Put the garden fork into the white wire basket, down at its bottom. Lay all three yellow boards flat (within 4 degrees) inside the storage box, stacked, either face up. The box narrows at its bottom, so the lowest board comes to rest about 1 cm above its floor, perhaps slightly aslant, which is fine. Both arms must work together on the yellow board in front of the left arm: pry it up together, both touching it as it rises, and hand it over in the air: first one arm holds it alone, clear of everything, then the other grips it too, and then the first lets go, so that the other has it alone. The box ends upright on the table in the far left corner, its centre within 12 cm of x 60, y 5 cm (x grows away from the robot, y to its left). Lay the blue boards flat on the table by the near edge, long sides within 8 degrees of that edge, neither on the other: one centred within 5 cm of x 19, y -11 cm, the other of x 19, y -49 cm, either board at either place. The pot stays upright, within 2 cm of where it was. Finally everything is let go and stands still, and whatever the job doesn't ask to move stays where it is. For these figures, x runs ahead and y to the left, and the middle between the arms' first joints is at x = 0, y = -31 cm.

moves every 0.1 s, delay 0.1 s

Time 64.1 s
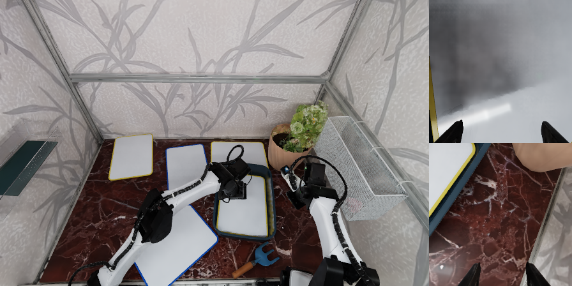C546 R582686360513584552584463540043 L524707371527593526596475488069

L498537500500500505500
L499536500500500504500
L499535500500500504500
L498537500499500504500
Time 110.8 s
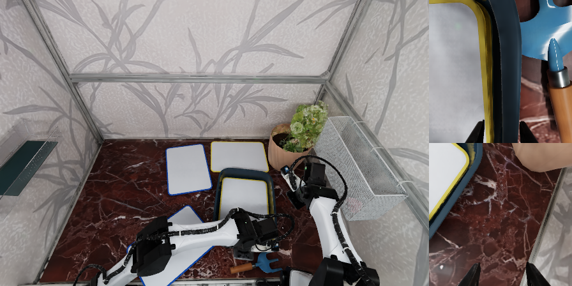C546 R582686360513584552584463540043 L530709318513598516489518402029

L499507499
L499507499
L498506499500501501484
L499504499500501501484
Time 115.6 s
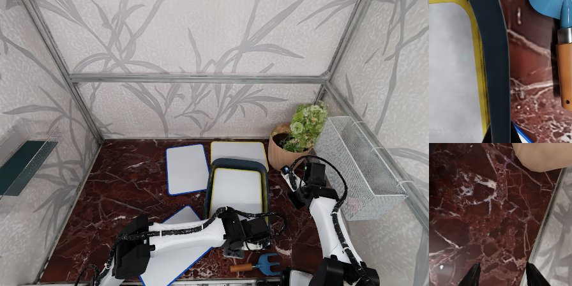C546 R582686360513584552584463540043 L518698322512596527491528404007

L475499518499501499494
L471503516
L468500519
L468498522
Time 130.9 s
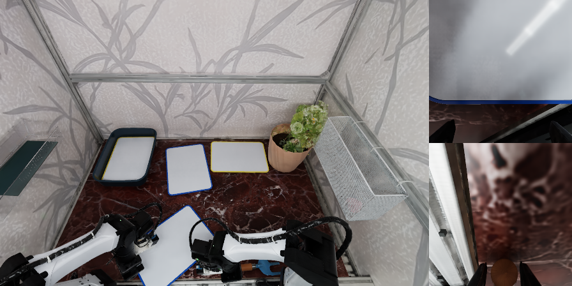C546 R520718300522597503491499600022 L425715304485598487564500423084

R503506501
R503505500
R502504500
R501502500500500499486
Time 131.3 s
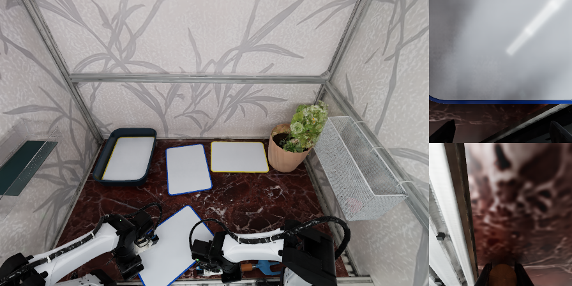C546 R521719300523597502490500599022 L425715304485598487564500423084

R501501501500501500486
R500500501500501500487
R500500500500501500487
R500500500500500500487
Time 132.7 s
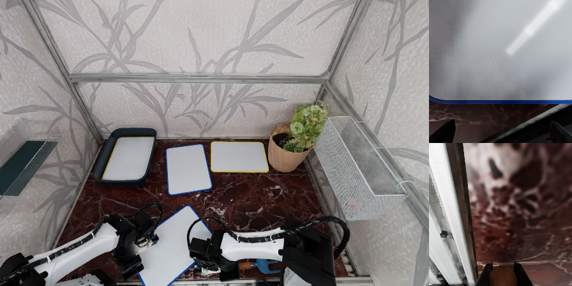C546 R516714302521598503490499599021 L425715304485598487564500423084

R488454499499501497490
R498467497499501495490
R505481495499501494490
R510491493498500494490
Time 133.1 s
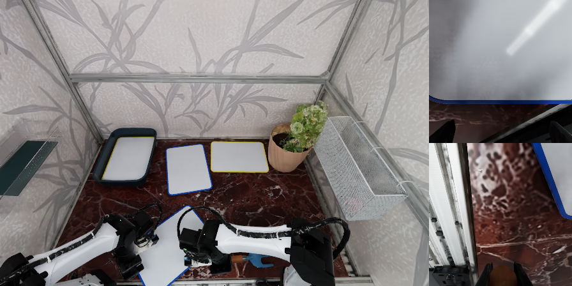C546 R511704303520598503491499600021 L425715304485598487564500423084

R507494494499500495490
R504494496
R502494496
R501494497
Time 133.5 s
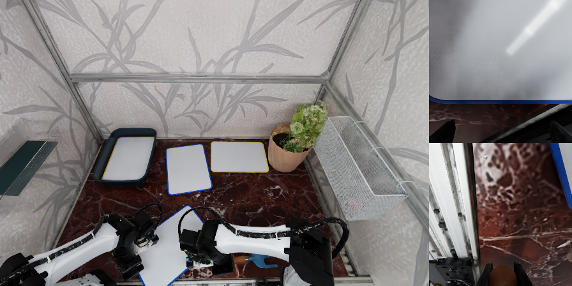C546 R513704302523597502490500600021 L425715304485598487564500423084

R500496499
R500498500
hold
hold
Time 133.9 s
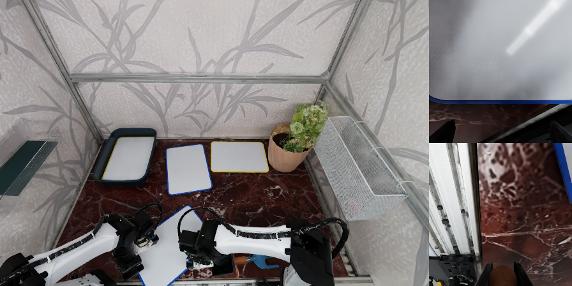C546 R513702302525597502490500600021 L425715304485598487564500423084

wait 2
R494492513505504503490
R489485525510508506490
R488483529512509506490
R492478536515511507490
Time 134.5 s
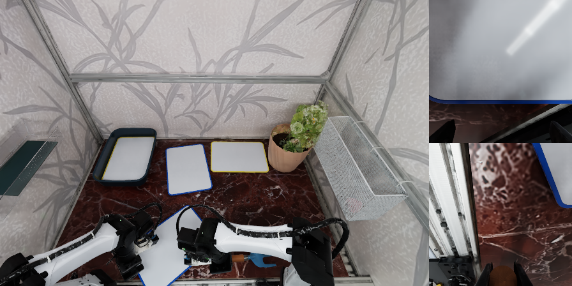C546 R510699306520598506495494600021 L425715304485598487564500423084

R496472541518513507490
R500463544521515508490
R504455545523516509490
R511450542524516510490
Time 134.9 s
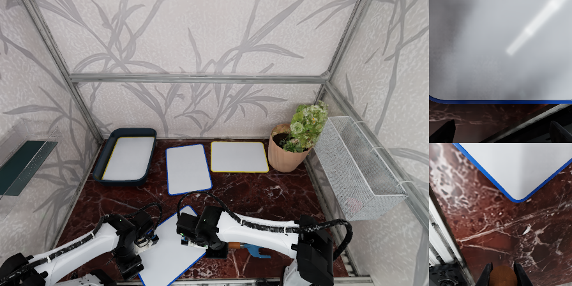C546 R507691317514597520509479597021 L425715304485598487564500423084

R516449540524517510490
R521448536524517509490
R523447534524517509490
R525447532524517509490
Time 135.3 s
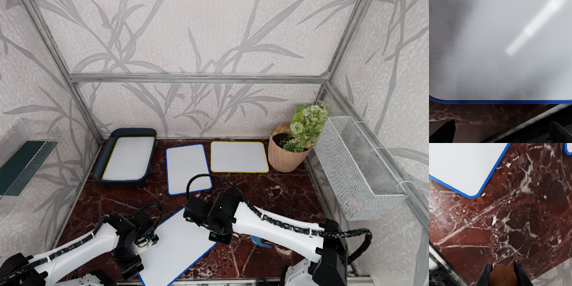C546 R511676326509592537527462588021 L425715304485598487564500423084

R528446531524518510490
R530445529525518510490
R531445528526518510490
R532445526526518510490
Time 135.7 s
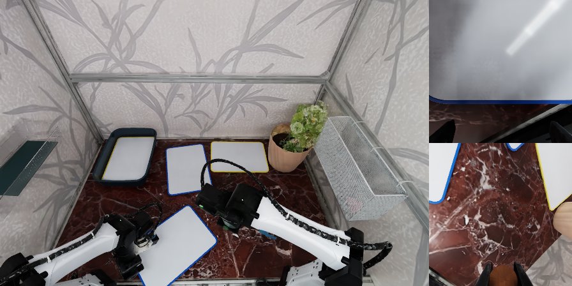C546 R519661334508584554544449574021 L425715304485598487564500423084

R533444526526519510490
R535443525526519510490
R536443524527519511490
R537443522527519511490
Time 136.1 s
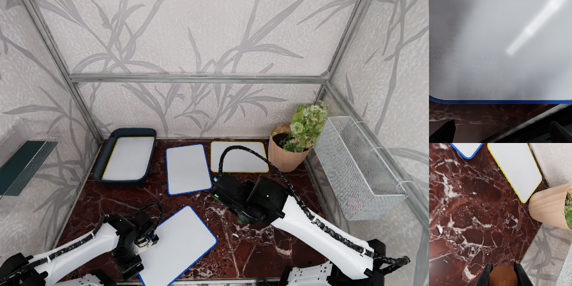C546 R528647339511573568560441554021 L425715304485598487564500423084

R537442521527519511490
R537441521527519511490
R537442520528519511490
R538441519528518512490
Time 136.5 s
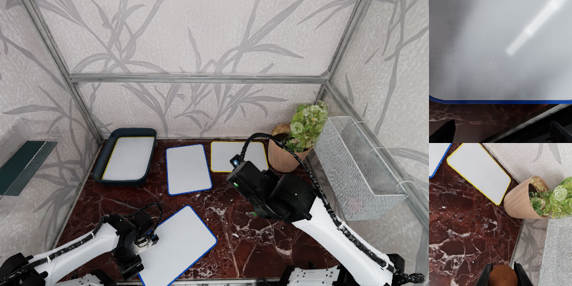C546 R538635344517561577571438534021 L425715304485598487564500423084

R538439518529518512490
R538437518530518512490
R537437517530518511490
R538437516530518511490
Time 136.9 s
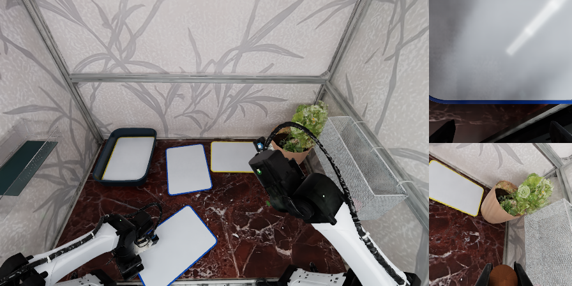C546 R550619349527544586581442505021 L425715304485598487564500423084

R539436515530517511490
R540435514531517512490
R540434512531517512490
R539433511531516512490
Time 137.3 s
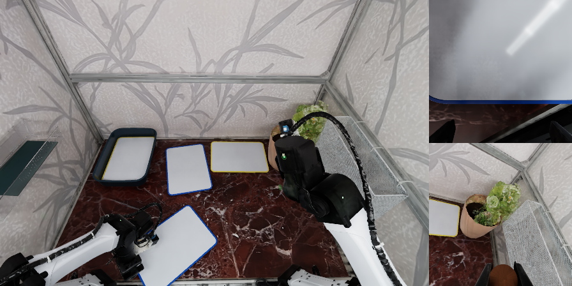C546 R563606353539529587584451478021 L425715304485598487564500423084

R539434511531515511490
R538436512531514511490
R537439514531514510490
R538440514531513510490
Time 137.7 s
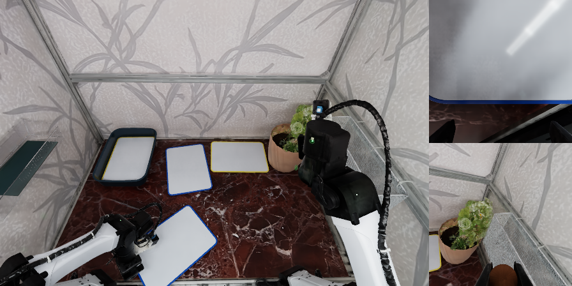C546 R577592357554515583582466453021 L425715304485598487564500423084

R539440513532513510490
R539444511532512510490
R538449511533511510490
R526459507527507507490
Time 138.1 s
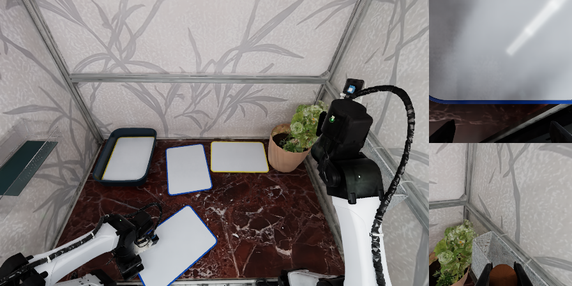C546 R590581362567504574574483435021 L425715304485598487564500423084

R525465508522506505490
R526468509518505503490
R523470505516505502490
R520477507514504501490
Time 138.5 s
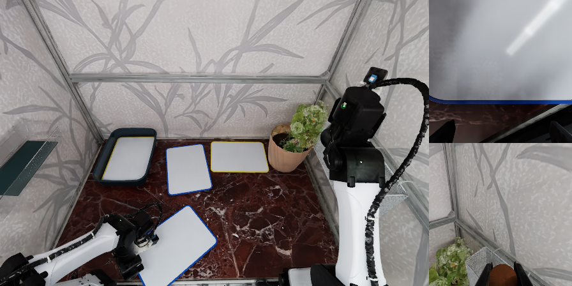C546 R599577365573501569568492427021 L425715304485598487564500423084

R517480507512503500490
R519480506512504500490
R514479504512503499490
R511479503512502499490
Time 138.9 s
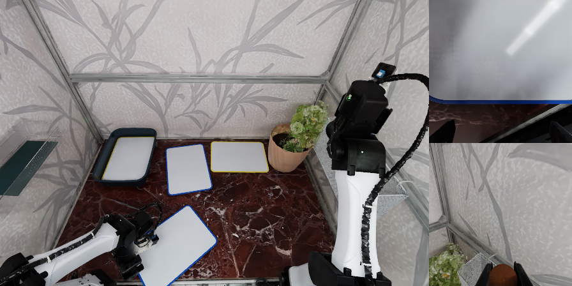C546 R603577368575502566566493425021 L425715304485598487564500423084

R511479502512502499490
R512478501512502499490
R511479502512502499490
R510480502511502498490
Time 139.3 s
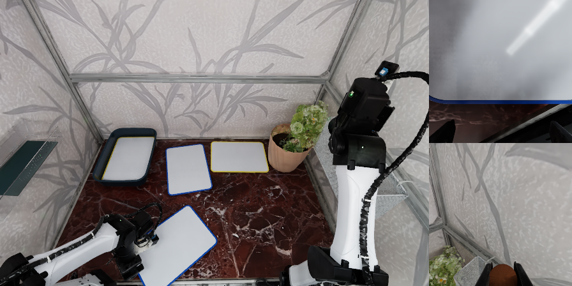C546 R607578370577502564564494424021 L425715304485598487564500423084

R510480502511502498490
R511480501511502498490
R508478500512501498490
R505478498512501498490
